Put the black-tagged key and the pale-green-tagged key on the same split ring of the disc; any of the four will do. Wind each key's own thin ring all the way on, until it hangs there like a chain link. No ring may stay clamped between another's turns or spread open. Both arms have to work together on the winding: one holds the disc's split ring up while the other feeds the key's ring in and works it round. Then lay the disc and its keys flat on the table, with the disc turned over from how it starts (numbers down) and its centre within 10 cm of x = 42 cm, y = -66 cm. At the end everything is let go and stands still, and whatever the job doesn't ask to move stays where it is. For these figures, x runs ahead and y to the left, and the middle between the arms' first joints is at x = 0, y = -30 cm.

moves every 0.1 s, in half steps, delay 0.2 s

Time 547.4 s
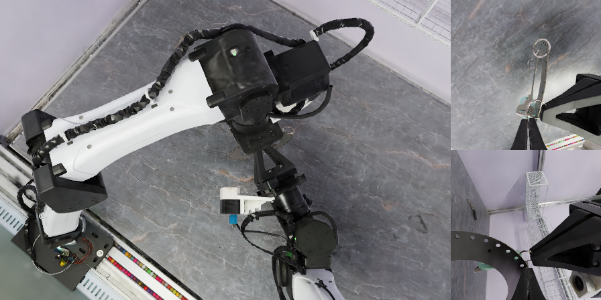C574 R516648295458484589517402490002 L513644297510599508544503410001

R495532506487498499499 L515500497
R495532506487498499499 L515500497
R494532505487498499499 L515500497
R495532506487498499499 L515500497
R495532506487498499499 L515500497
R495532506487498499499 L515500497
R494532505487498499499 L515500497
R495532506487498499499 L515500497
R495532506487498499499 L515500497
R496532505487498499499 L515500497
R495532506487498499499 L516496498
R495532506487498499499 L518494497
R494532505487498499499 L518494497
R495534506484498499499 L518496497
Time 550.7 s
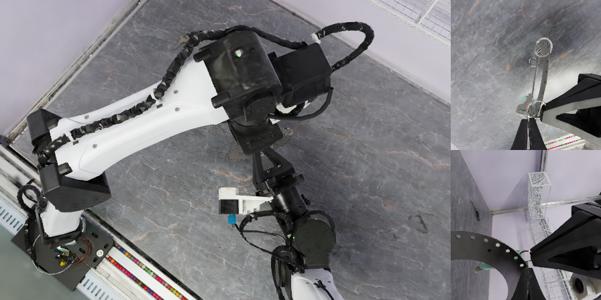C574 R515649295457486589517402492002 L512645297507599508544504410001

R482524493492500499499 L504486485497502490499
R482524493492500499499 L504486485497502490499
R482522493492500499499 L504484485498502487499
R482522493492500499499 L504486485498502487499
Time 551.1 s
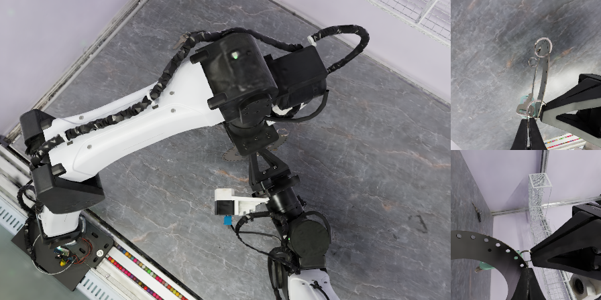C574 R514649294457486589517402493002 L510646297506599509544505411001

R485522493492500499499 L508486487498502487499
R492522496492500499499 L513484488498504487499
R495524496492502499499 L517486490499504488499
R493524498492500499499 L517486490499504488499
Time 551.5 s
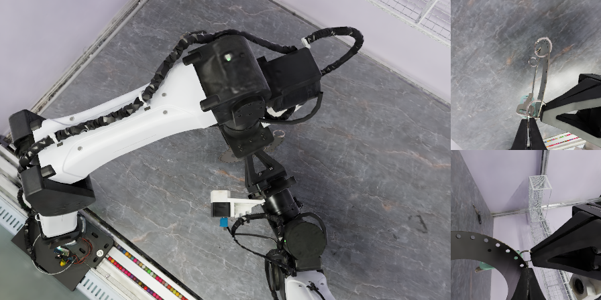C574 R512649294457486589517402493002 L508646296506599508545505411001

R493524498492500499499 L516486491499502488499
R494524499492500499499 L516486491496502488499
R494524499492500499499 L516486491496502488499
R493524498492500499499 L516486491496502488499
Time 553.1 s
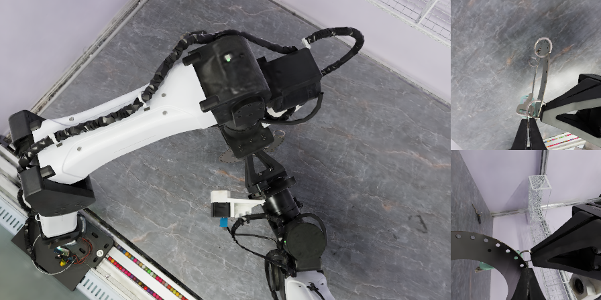C574 R512649294457486589517402492002 L508646296506599509545505411001

R493532500487500499499 L516490491497502490499
R494532499487500499499 L516490491497502490499
R494534499487500499499 L516490491497502490499
R493532500487500499499 L516490491497502490499
R494532499487500499499 L516490491497502490499
R494532499487500499499 L516490491497502490499
R493532500487500499499 L516490491497504490499
R493532500487500499499 L516490491497504490499
R494532499487500499499 L516490491497504490499
R494532499487500499499 L516490491497502490499
R493532500487500499499 L517486493497502490499
R494532499487500499499 L517484493497502490499
R494532499487500499499 L517484493497504490499
R493534500487500499499 L517484493497504490499
R493536500486500498499 L517488493496502491499
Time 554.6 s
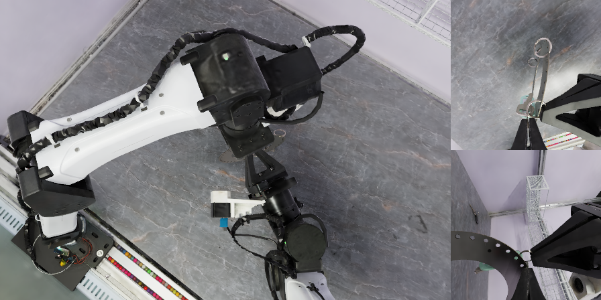C574 R512648293457484589517402490002 L508644296507599509545505411001

R493538500486500498499 L517488493496502491499
R493538500486500498499 L517490493496502491499
R493542500484500499499 L515492494496502491499
R493542500484500499499 L515494494496502491499
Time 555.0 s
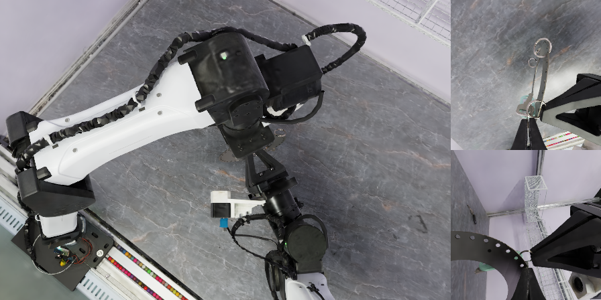C574 R512647293457483589517402489002 L508643296508599509545505411001

R493542500484500499499 L515494494496502491499
R493542500483500497499 L515494494496502491499
R493542500483500497499 L515494494496502491499
R493542500484500499499 L515494494497502492499
R493542500484500499499 L515494494496502491499
R493542500483500497499 L515494494496502491499
R493542500483500497499 L515494494496502491499
R493542500484500499499 L517490493496502491499
R493542500484500499499 L517488493496502491499
R493542500484500499499 L517488493496502491499
R493544500483500497499 L518490494497502492499
R494546502482500499499 L516492495497502492499
R494548502482500499499 L516494495497502492499
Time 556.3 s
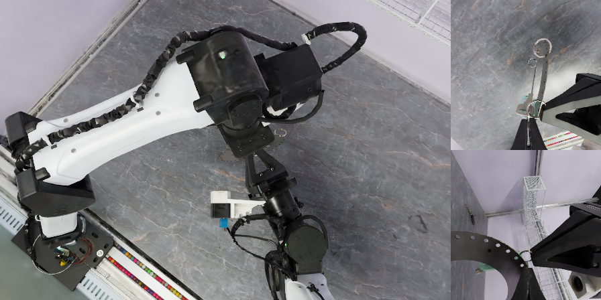C574 R512646293457482589517402488002 L508642296508599509545505411001

R492550503480500497499 L516498495495502494499
R492550503480500497499 L516498495495502494499
R494552502480500497499 L516498495495502494499
R494552502480500497499 L516498495497502492499
R492552503480500497499 L516498495497502492499
R494552502480500497499 L516498495495502494499
R494552502480500497499 L516498495495502494499
R494552502480500497499 L516498495497502492499
R494552502480500497499 L516498495497502492499
R494552502480500497499 L516494495497502492499
R494552502480500497499 L518492497497502492499
R494552502480500497499 L518492497495502494499
R492552503480500497499 L516492495495502494499
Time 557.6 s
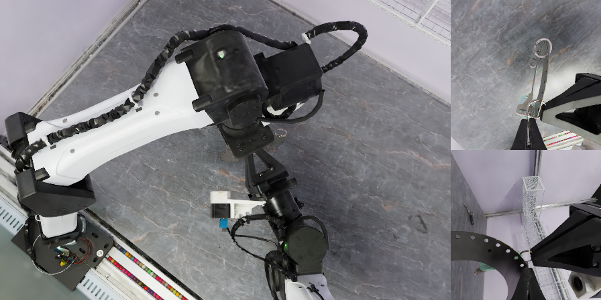C574 R512645293457481588517402488002 L508642296508599509545505411001

R492556503479498498499 L516496495495502494499
R491556501479498498499 L514498495495502494499
R490556503479498498499 L514498495495502494499
R490556503479498498499 L514498495495502494499
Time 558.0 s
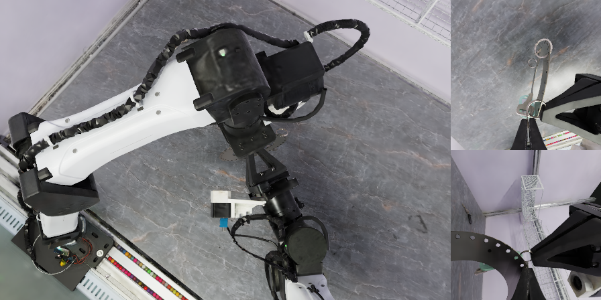C574 R512645293458480589517402487002 L509641296508599509544505411001

R491556501479498498499 L514498495495502494499
R491556501479498498499 L514498495495502494499
R491556501479498498499 L514496495495502494499
R491556501479498498499 L514498495495502494499
R491556501479498498499 L514498495495502494499
R490556503479498498499 L514498495497502492499
R491556501479498498499 L514498495497502492499
R491556501479498498499 L514494495495502494499
R491556501479498498499 L514492495495502494499
R491556501479498498499 L514492495497502492499
R490556503479496498499 L512492493495502494499
R488556501478496497499 L511494495495502494499
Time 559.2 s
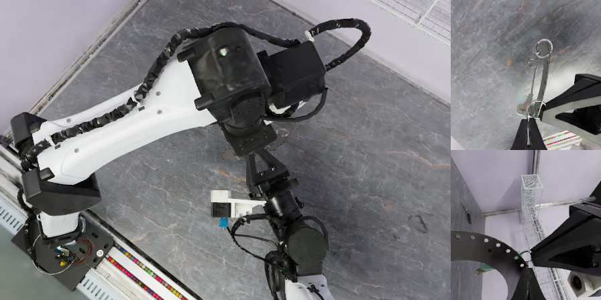C574 R513645293459480589517402486002 L509641296508599509544505411001

R488556501478496497499 L511494495495502494499
R488558501478496497499 L511494495495502494499
R488558501478496497499 L511494495495502494499
R488558501478496497499 L510494493495502494499
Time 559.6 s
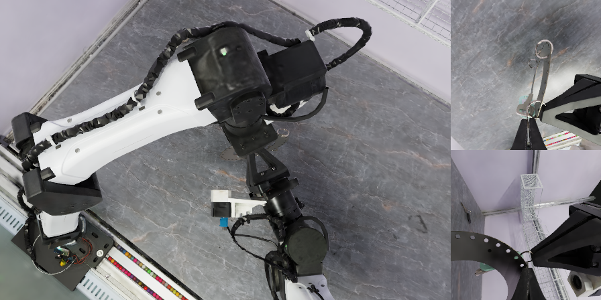C574 R513645293459480589517403486002 L509641296509599510545505411001

R488558501478496497499 L510494493495502494499
R488558501478496497499 L510494493495502494499
R488558501478496497499 L510494493495502494499
R488558501478496497499 L510494493495502494499
R488558501478496497499 L510494493495502494499
R488558501478496497499 L511494495495502494499
R488558501478496497499 L510492493495502494499
R488558501478496497499 L510490493495502494499
R488558501478496497499 L510490493495502494499
R487558502478496497499 L508490494495502494499
R487560502478494497499 L508492494496502495499
R487560502478494497499 L508492494496502495499
R487560502478494497499 L508492494496502495499
R487560502478496497499 L508492494496502495499
R487560502478496497499 L508492494496502495499
R487560502478496497499 L508492494496502495499
R487560502478494497499 L508492494496502495499
R487560502478494497499 L508492494496502495499
R487560502478494497499 L508492494496502495499
R487560502478496497499 L508492494496502495499
R487560502478496497499 L508492494496502495499
R487560502478496497499 L508490494496502495499
R487560502478494497499 L508488494496502495499
R487560502478494497499 L508488494496502495499
R487560502478494497499 L508488494496502495499
R487560502478496497499 L508488494496502495499
R487560502478496497499 L508488494496502495499
R487560502478496497499 L508488494496502495499
R487560502476494498499 L508488494496502495499
R486560501476494498499 L508488494496502495499
R486562501476494498499 L508490494496502495499
R487562502476494498499 L508488494496502495499
R487562502476494498499 L506490495
R487562502476494498499 L508490494496502495499
R487562502476494498499 L506490495
R487562502476496498499 L506490495
R487562502476496498499 L508490497499502491499
R487562502476494498499 L509488496501502487499
R486562501476494498499 L510486497503502483499
R486560501478494497499 L510484497503502480499
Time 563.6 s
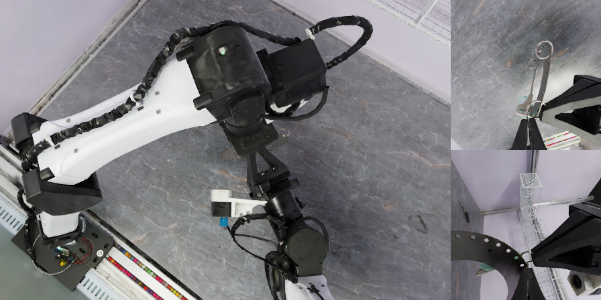C574 R513644293460480589517403486001 L510640296510599510545504411001

R486554501480494497499 L513476498505502476499
R488552501480496497499 L513474498506502474499
R488552501480496497499 L516474498505502476499
R488552501480496497499 L516474498505502479499
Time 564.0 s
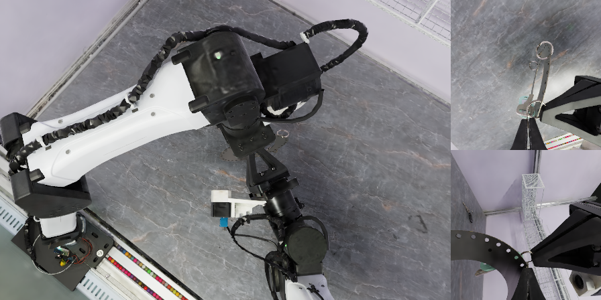C574 R513645293459481589517402487001 L509642296512599511545504411001

R490552503479496498499 L516474498503502483499
R490554503479496498499 L517474500503502483499
R490554503479496498499 L517474500503502483499
R490554503479496498499 L516474498503502483499
R490554503479496498499 L516474498503502483499
R490554503479496498499 L516474498503502483499
R490554503479496498499 L516474498503502483499
R488554501479496498499 L516474498503502483499
R490554503479496498499 L516474498503502483499
R490554503479496498499 L516474498503502483499
R490554503479496498499 L516474498503502483499
R490554503479496498499 L517472500503502483499
R490554503479496498499 L517468500503502483499
R490554503479496498499 L517468500503502483499
R490554503479496498499 L517468500503502483499
R490554503479496498499 L517470500503502483499
R490554503479496498499 L517470500503502483499
R490554503479496498499 L517470500503502483499
R490554503479496498499 L517470500503502483499
R490554503479496498499 L517470500503502483499
R490554503479496498499 L517470500503502483499
R490554503479496498499 L517470500503502483499
R490554503479496498499 L517470500503502483499
R490554503479496498499 L517470500503502483499
R490554503479496498499 L517470500503502483499
R490554503479496498499 L517470500503502483499
R490554503479496498499 L517466500503502483499
R490554503479496498499 L520464500503502483499
R490554503479496498499 L520460500503502483499
R490558503477496499499 L520462500503502483499
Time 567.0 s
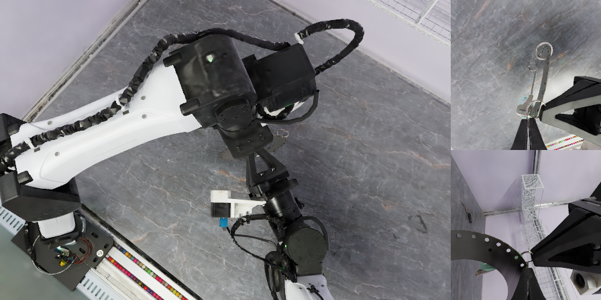C574 R513645293459481589517402487002 L509641296514598512545504411001

R488564504476496498499 L520468503502502486499
R489572505473496497499 L521472505502502486499
R489574505470496497499 L522474506501502487499
R488578507469496498499 L522476506503502488499
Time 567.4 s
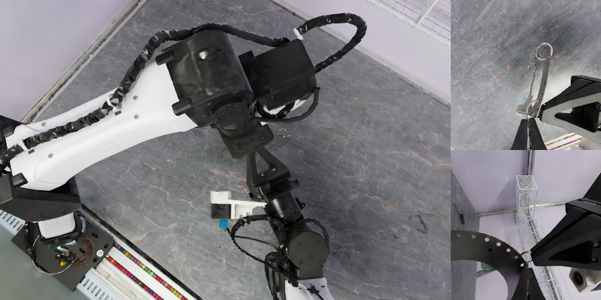C574 R513642292459476588517403482002 L509638295516598512544504410001

R489580508468496496499 L520478507503502488499
R486582508468494496499 L520480507503500488499
R486582508468494496499 L520482507503500488499
R486582508468494496499 L520482507503500488499
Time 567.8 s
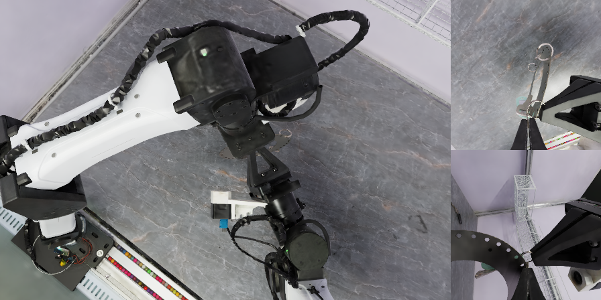C574 R513641292459475588517403481002 L510637295516598511544503410001

R489582508468494496499 L520486507502500486499
R487582509468496496499 L518490507502500486499
R487584509468496496499 L516496505503502488499
R487584509468494496499 L515500507503500488499
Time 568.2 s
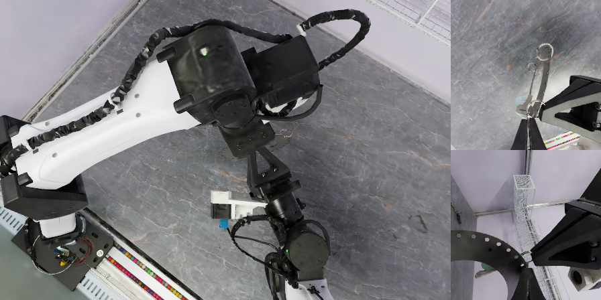C574 R513641292460475588518404480002 L510637295516598511544503410001

R485580506468494496499 L514496505503502488499
R485576506470494497499 L512488503502502486499
R485572503473494497499 L513484501502502486499
R485572503473492497499 L513484501502502486499
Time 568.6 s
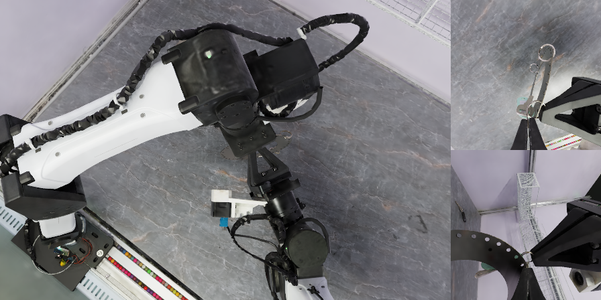C574 R513643293460478589517403484002 L510639296515598512544504410001

R485572503473492497499 L510484500502502486499
R484572505473492497499 L510484500501502487499
R482572503473492497499 L510484500501502487499
R484572505473492497499 L510484500502502489499
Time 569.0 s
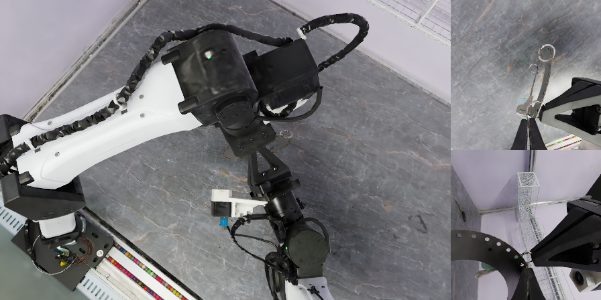C574 R513643293461478589517403484002 L510639296516598512544504410001

R484572505473492497499 L510484500502502489499
R482572503473492497499 L510484500502502489499
R484572505473492497499 L510482500502502489499
R484572505473492497499 L510484500502502489499
R482572503473492497499 L510484500502502489499
R484572505473492497499 L510480500502502489499
R484572505473492497499 L510478500502502489499
R484570505473492497499 L510474500502502489499
R484572505473492497499 L510472500502502489499
R484572505473492497499 L510472500502502489499
R484574505472492496499 L507480500501502492499
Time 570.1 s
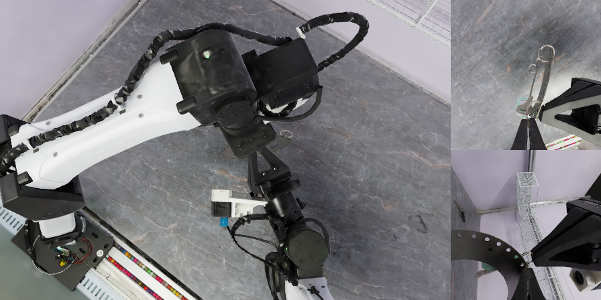C574 R513642293461477589517403483001 L511638296517598512544503410001

R484578505470492497499 L507486500500502493499
R484580505470492497499 L507488500501502494499
R485580506470492497499 L506488501501502494499
R485580506468492496499 L507490502
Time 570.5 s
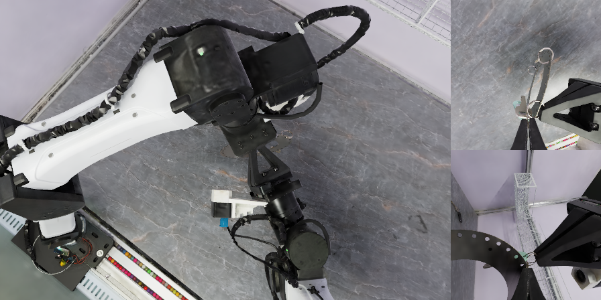C574 R513641293461476589518403481001 L511636296519597512544503410001

R483584507468492496499 L507496502
R483584507468492496499 L507500502
R483584507468492496499 L507502502
R483584507468492496499 L507504502
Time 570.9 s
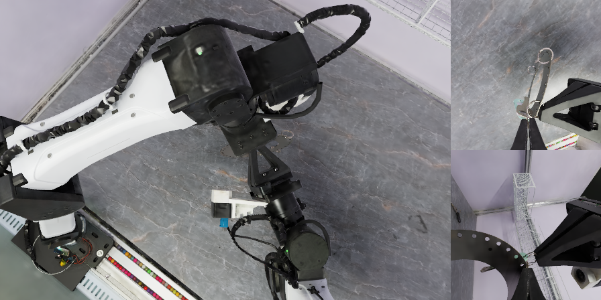C574 R513641293461475588518404480001 L511636295519597512544503410001

R483584507468492496499 L507504502
R483582507468492496499 L507502502
R485580506468492496499 L506500501
R485580506469492495499 L506500501
R485580506469492495499 L506500501
R484578505470492497499 L506498501
R484578505470492497499 L506498501
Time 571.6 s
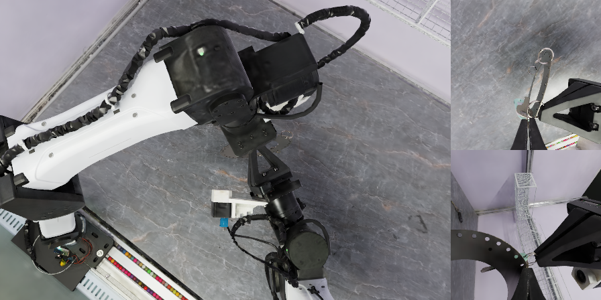C574 R513641293461476589517403481001 L511636296519597512544503410001

R484578505470492497499 L506498501
R484578505470492497499 L506498501
R485578506470492497499 L506498501
R484578505470492497499 L506498501
R484578505470492497499 L506498501
R484578505470492497499 L506498501
R484578505470492497499 L506498501505500484499
R484578505470492497499 L506498501511502475499
R484578505470492497499 L504494499514502465499
R485568503473494497499 L507484500516502461499
R489568505474496499499 L511484502516502458499
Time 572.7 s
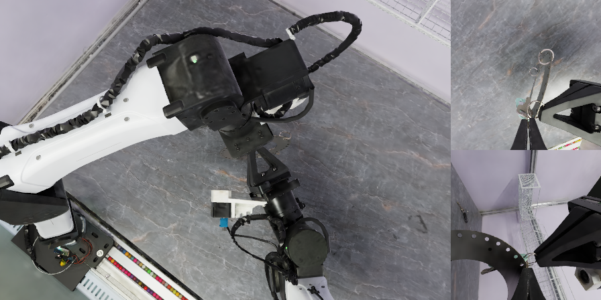C574 R513643293459479589517403484001 L510638296523596515544503410001

R492568506474498499499 L515484504519502459499
R492568506474498499499 L518484504521502457499
R493568508474498499499 L518484504521502457499
R495566506476498498499 L519484506521502457499
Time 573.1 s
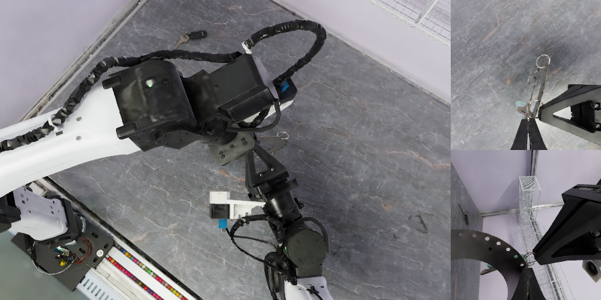C574 R512643293458479588517403485001 L509638295539590521545502411001

R495564506476498498499 L521482505521502457499
R495562506476498498499 L521480505518502467499
R495562506477498499499 L522478506512500476499
R496560505479498498499 L524476505510500483499
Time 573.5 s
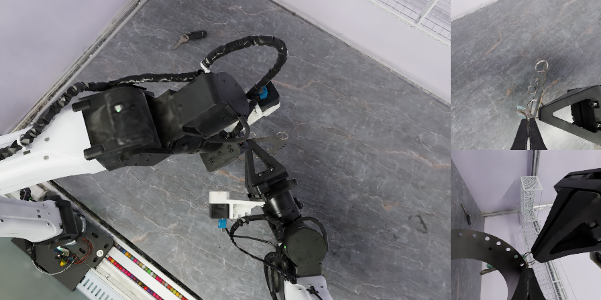C574 R512644293458480589517402486001 L508639295553581527544501410001

R495560504479498498499 L524476505508500484499
R494560505479498498499 L522478506508500484499
R494560505479496498499 L521478505508500484499
R494562505479496498499 L521478505507500485499
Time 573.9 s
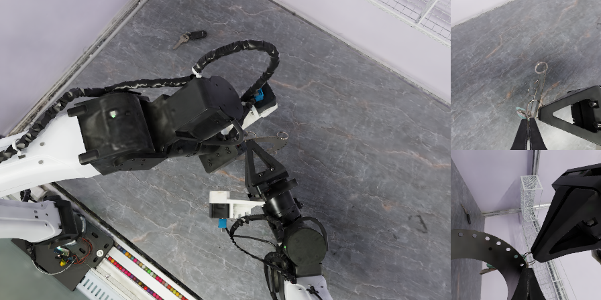C574 R512644293458480589517402486001 L508639295555579528544501410001

R492562503479496498499 L520478503508500487499
R492562503479496498499 L518478504508500487499
R492562503479496498499 L518478504508500487499
R492562503479496498499 L518478504508500487499
R492562503479496498499 L518478504508500487499
R492562503479496498499 L518478504508500487499
R491562504479496498499 L518478504508500487499
R491562504479496498499 L518478504508500487499
R491562504479496498499 L518478504508500487499
R491562504479496498499 L518476504511500477499
R491562504479496498499 L518472504515500469499
R491562504478496497499 L517470503517500463499
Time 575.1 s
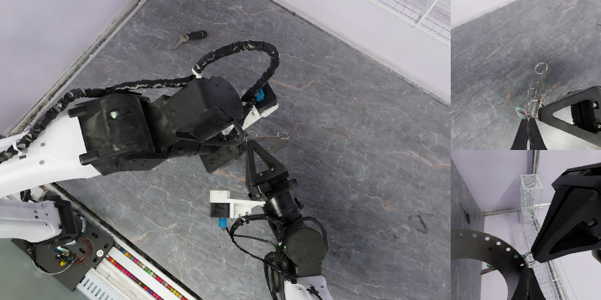C574 R512644293459480589517402486001 L509639295555578529544502410001

R491562504479496498499 L518466504520502460499
R492562503479496498499 L518462504522500459499
R492562503479496498499 L521460505521500457499
R494560505479496498499 L522456506523500456499
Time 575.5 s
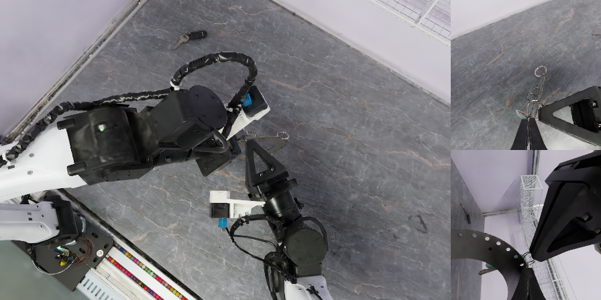C574 R512644293459480589517402486001 L508640295563570532544501410001

R494560505479496498499 L522452506521500455499
R494562505479496498499 L522450506523500453499
R494560505479496498499 L522446506523500453499
R494562505479496498499 L522442506523500451499
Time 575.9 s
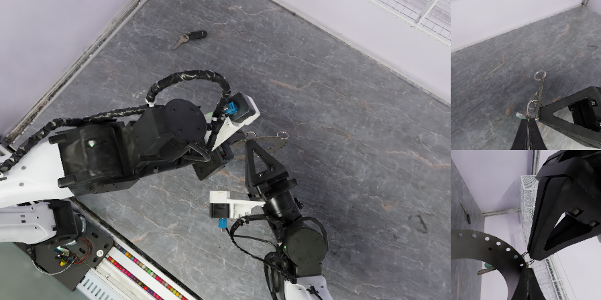C574 R512644293458480589517402486001 L508640295572560536544501410001

R494562505479496498499 L522440506523500451499
R494562505479496498499 L522436506524500448499
R491562504479496498499 L521432505524500448499
R491562504479496498499 L519430506525500447499
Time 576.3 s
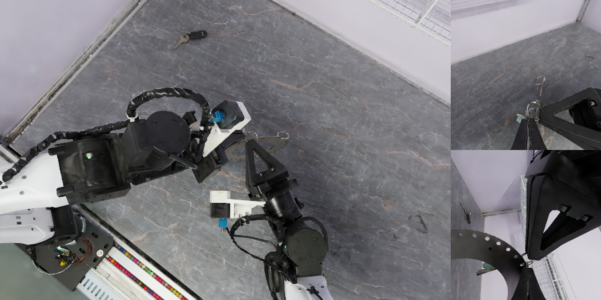C574 R512644293459480589517402486001 L508641295578549539544502410001

R490560503479496498499 L516426505524500445499
R490562503479496498499 L515422504524500445499
R487562502478494497499 L512418503525500442499
R487562502478494497499 L511418502521500450499
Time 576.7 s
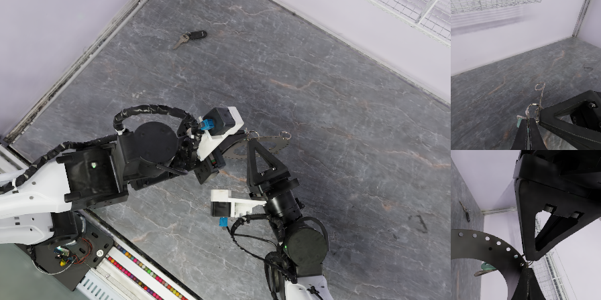C574 R513644293460480589517403486001 L509641295584535542544502410001

R487562502476492498499 L511418502518500457499
R485564503476492498499 L511420502514500465499
R485566503476492498499 L510430503512498469499
R485568503475492496499 L510438503510498470499
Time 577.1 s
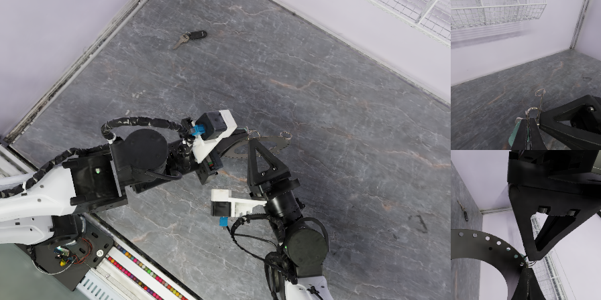C574 R513643293461479589517403485001 L509640295587524543544502410001

R485568503473492497499 L510446503510498470499
R482570503473492497499 L508448504510498473499
R482570503473492497499 L507452502510498473499
R482570503473492497499 L507458502508498474499
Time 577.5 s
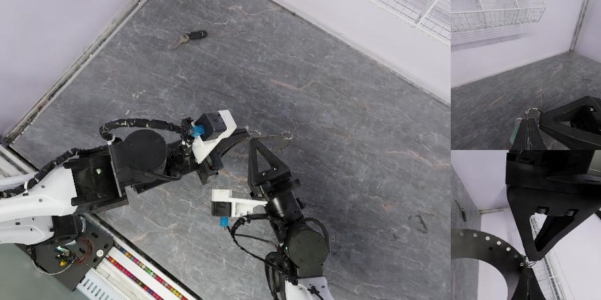C574 R514643293461478589517403484001 L510639295587523543544503410001

R482570503473492497499 L507458502508498474499
R482570503473492497499 L507464502508498477499
R482570503473492497499 L507468502508498477499
R481568501473492497499 L505468504507498480499
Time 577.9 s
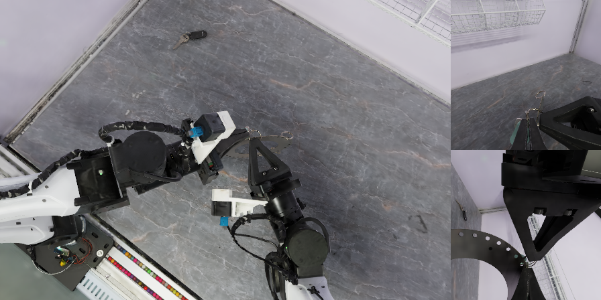C574 R514643293461478590517403484001 L510639296588520543544503410001

R481568501476490498499 L504466502507500480499
R481564501476490498499 L504462502506500481499
R481564501476490498499 L506462501506500481499
R481564501476490498499 L506462501506500481499
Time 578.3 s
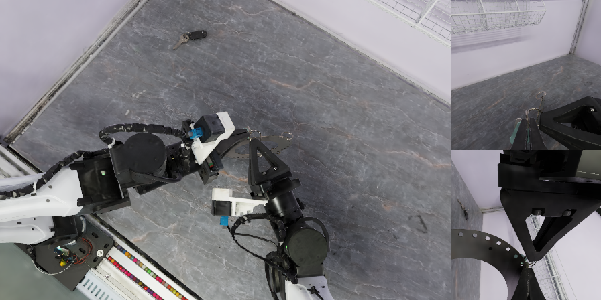C574 R514644293461479590517403485001 L510640296588519544544503410001

R481564501476490498499 L506462501506500481499
R481562501478490497499 L506462501506500481499
R481562501478490497499 L504462502506500481499
R481562501478490497499 L506460501506500481499
R481562501478490497499 L506460501506500481499
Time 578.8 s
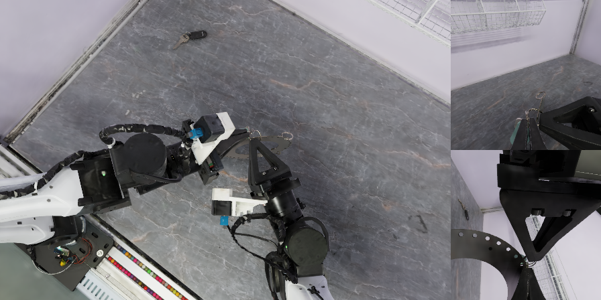C574 R514644293461480590517403485001 L510640296588519544544503410001

R481562501478490497499 L506460501506500481499
R481562501478490497499 L506460501506500481499
R481562501479490498499 L504460499506500481499
R480562500479490498499 L504460502506500481499
R480560500479490498499 L504460502506500481499
R480560500478490497499 L506460501506500481499
R481560501478490497499 L503468500506500481499
R481560501479490498499 L501476502506500481499
R480560500479490498499 L500482500506500481499
R483558500479492498499 L498488501505500484499
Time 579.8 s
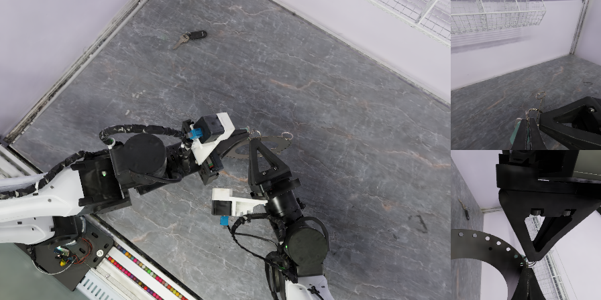C574 R514644293461480590517402486001 L510641296588518544544502410001

R483556500479492498499 L498494501504500485499
R483554500482492499499 L498498501503500488499
R484552499482492499499 L497502500503500488499
R484548499484494499499 L496506501505500489499
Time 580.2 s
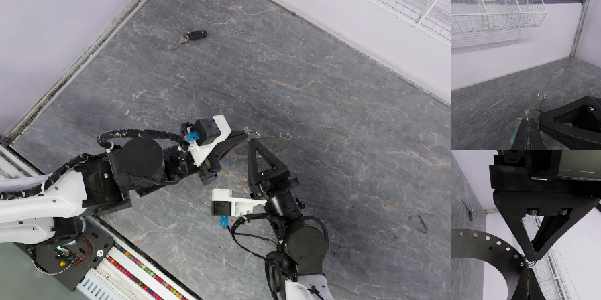C574 R513645294460482590517402487001 L509642296588515544545502410001

R486544498484494499499 L496508501503502490499
R487540499487494499499 L496510501501502492499
R487536499487494499499 L496508501502502493499
R489532498490496500499 L496510501502502493499
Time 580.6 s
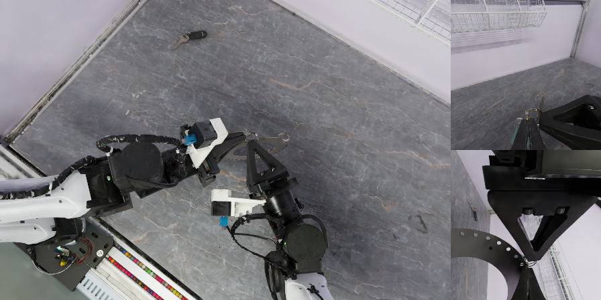C574 R513648294460485590516402491001 L509644296588513545545502411001

R489530498490496500499 L496512501
R492526499493496500499 L496514501
R492524499493496500499 L498510501
R492522499493496500499 L498508501
